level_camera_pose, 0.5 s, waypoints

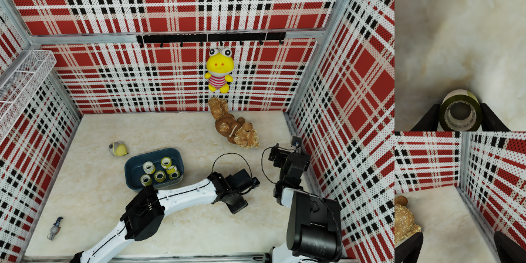R 359 752 518, 33 24 91, 94 -4 -33, 86. L 149 886 358, 36 91 18, 44 0 -90, 47. Camera 904, -1 78 63, 100 1 0
R590688380533524591594496467086 L537722340536591518544500410047

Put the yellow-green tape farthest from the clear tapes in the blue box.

R590688379 L531713341537591519544501410027
